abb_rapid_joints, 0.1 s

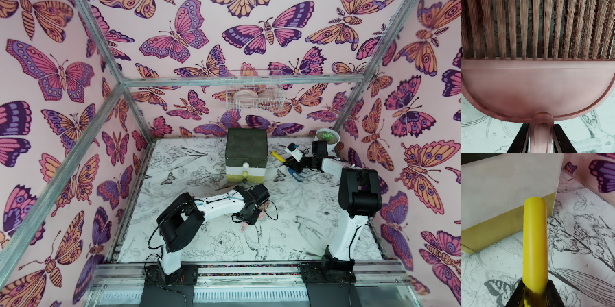R joints -4 117 76 -14 -43 -45, 486 -225 87, 47 66 -59, 82 -58 0, 20. L joints -56 109 74 -47 0 -26, 208 -6 45, 7 -12 -99, -50 -86 7, 21. Camera -105 61 898, 63 0 -78, -1 -100 -2
T_ROB_R: MoveAbsJ [-4.2,116.7,76.2,-14.3,-43.3,-45.2], vmax, fine, tool0;
T_ROB_R: g_MoveTo 20.2;
T_ROB_L: MoveAbsJ [-55.6,109.0,73.7,-47.2,0.3,-26.0], vmax, fine, tool0;
T_ROB_L: g_MoveTo 21.0;

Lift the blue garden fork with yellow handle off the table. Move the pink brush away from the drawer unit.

T_ROB_R: MoveAbsJ [-4.0,116.7,76.0,-15.3,-43.2,-45.3], vmax, fine, tool0;
T_ROB_R: g_MoveTo 0.0;
T_ROB_L: MoveAbsJ [-55.6,111.6,70.9,-43.5,0.2,-25.9], vmax, fine, tool0;
T_ROB_L: g_MoveTo 0.0;
